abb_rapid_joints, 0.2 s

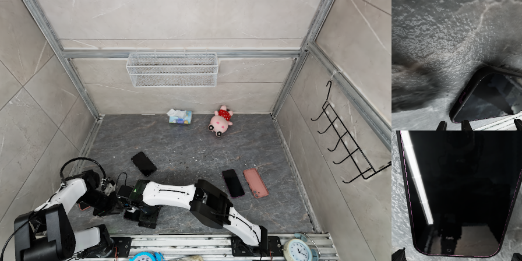R joints 75 132 108 -68 1 -7, 119 118 32, 0 -2 -100, 99 -16 0, 83. L joints 17 73 34 -64 24 5, 134 276 36, -9 -45 -89, 28 -87 41, 14. Camera -117 -57 888, 64 -1 -77, -1 -100 0
T_ROB_R: MoveAbsJ [74.9,131.7,108.4,-68.4,0.7,-6.8], vmax, fine, tool0;
T_ROB_R: g_MoveTo 83.5;
T_ROB_L: MoveAbsJ [17.1,73.0,33.5,-63.8,24.0,4.6], vmax, fine, tool0;
T_ROB_L: g_MoveTo 14.1;

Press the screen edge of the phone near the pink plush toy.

T_ROB_R: MoveAbsJ [74.9,131.4,108.8,-68.6,0.7,-7.0], vmax, fine, tool0;
T_ROB_R: g_MoveTo 84.3;
T_ROB_L: MoveAbsJ [18.3,75.2,33.6,-63.0,26.4,22.5], vmax, fine, tool0;
T_ROB_L: g_MoveTo 12.7;
